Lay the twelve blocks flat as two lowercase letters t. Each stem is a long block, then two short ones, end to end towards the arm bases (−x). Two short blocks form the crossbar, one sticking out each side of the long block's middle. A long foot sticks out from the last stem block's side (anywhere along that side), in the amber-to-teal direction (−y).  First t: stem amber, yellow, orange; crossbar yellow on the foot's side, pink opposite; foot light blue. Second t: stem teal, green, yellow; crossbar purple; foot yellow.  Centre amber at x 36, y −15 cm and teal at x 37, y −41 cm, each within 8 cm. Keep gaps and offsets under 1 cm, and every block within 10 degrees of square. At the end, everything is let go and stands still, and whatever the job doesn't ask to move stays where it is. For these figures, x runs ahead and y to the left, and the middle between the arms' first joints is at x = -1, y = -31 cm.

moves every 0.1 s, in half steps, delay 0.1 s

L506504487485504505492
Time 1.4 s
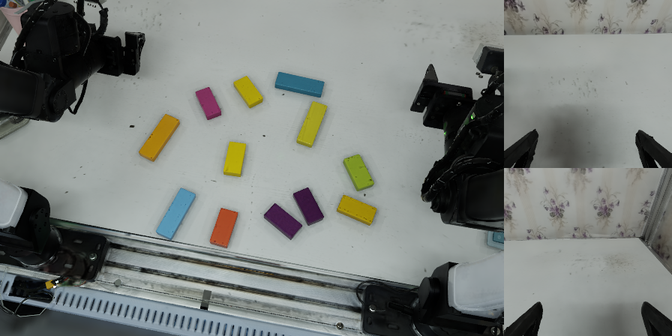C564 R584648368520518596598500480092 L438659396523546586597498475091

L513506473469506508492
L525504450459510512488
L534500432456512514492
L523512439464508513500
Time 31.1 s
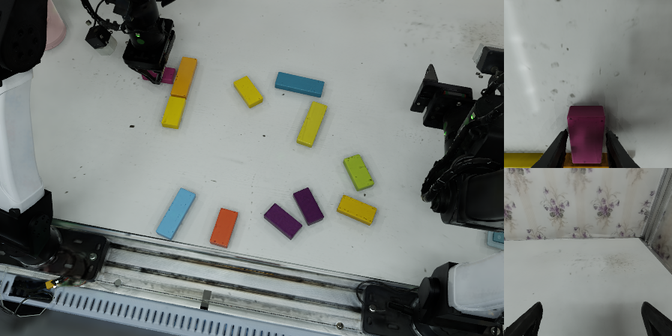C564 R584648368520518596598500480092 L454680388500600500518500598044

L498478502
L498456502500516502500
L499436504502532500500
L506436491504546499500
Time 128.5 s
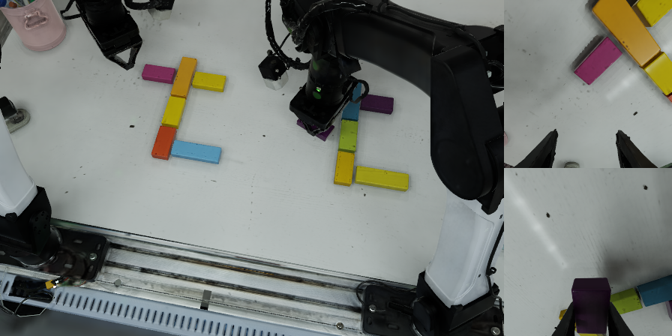C564 R527669359499600499555501584028 L440662384500600500554500416054

R524498583499464496490
R525506577499460496490
R525510567499458496490
R523510545497464496490
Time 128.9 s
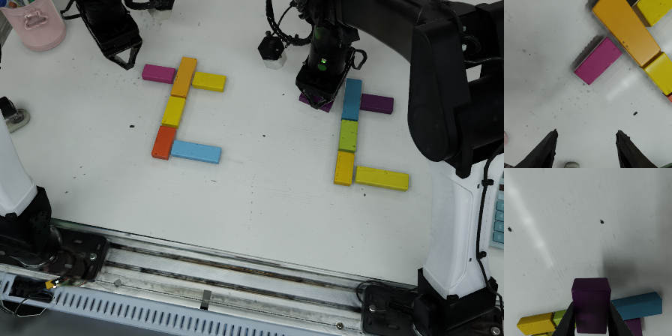C564 R529670371499600500541501591028 L440662384500600500554500416054

R517516527497466496490
R513520516497466496490
R510522512500468498490
R515520515502478498490
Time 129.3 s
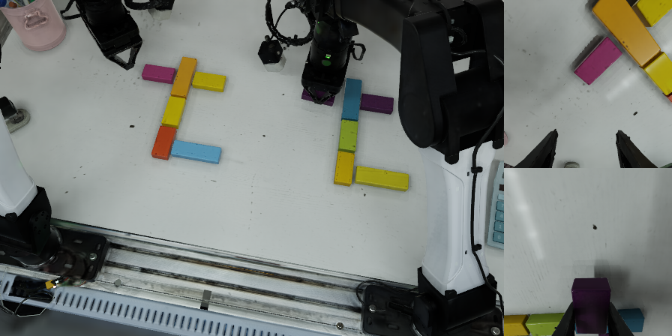C564 R530675374500600497523503597028 L440662384500600500554500416054

R517516517502488498490
R521516516502494498490
R525518512
R525518512
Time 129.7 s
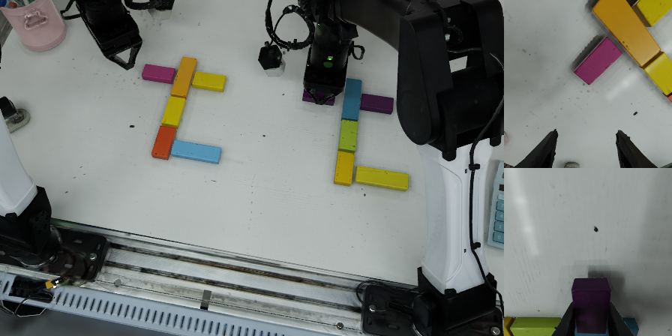C564 R530676376500600499518501598028 L440662384500600500554500416054

R526518509
R523516506
R519514503
R516510501
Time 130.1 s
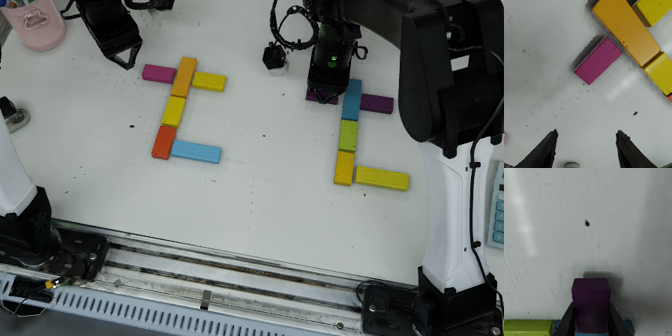C564 R532678377499600499517501599028 L440662384500600500554500416054

R514508499
R514508499
R514508499
R512506500
R510504500
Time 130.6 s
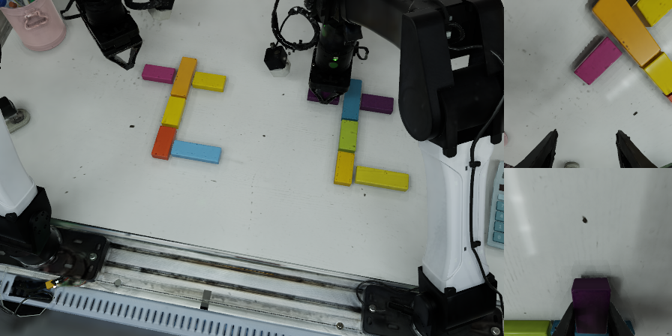C564 R533679377500600499517501598028 L440662384500600500554500416054

R504500501
hold
hold
hold
R498498500500500500527
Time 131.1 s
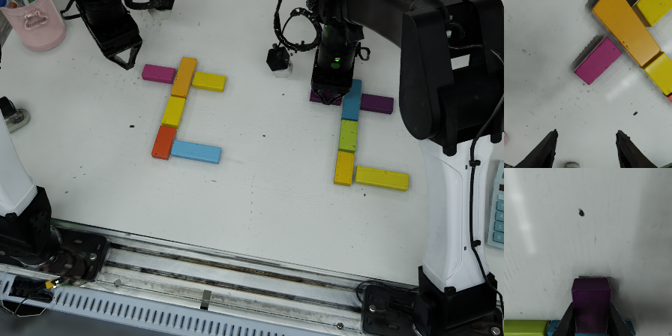C564 R534679377501600499517501598028 L440662384500600500554500416054

R498498500500500500527
R498490500500500500519
R498480500
R498460500500514500500
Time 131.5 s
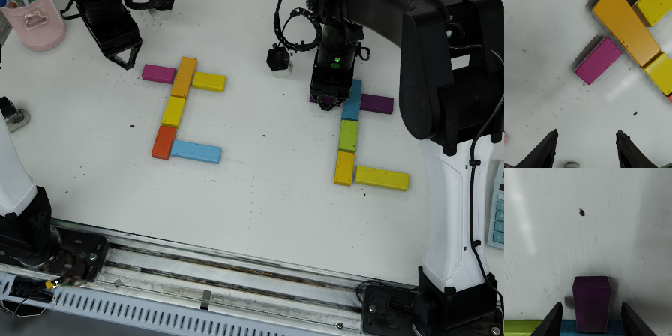C564 R534679377501600498517501598054 L440662384500600500554500416054

R498442502500528502500
R513444495502542502508
R532452486502550502508
R556454473500550502512
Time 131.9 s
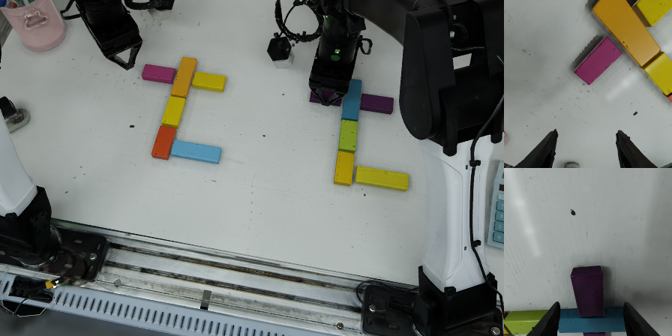C564 R535675378501600498528502596059 L440662384500600500554500416054

R573448466502548502509
R567448469504540501505
R567450467506538501508
R567454467506536501508
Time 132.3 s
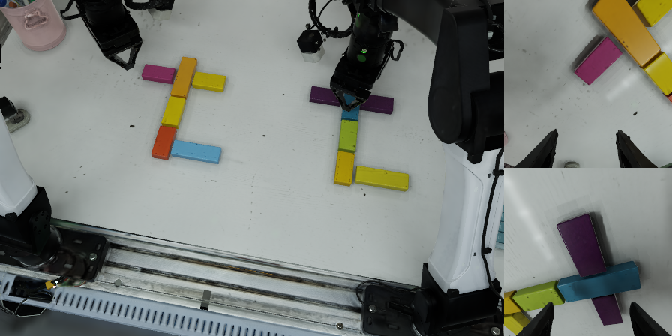C564 R546671373501600496548503588071 L440662384500600500554500416054

R565458467506534501505
R566458473506534501500
R559460477506530501500
R550462476506526501500
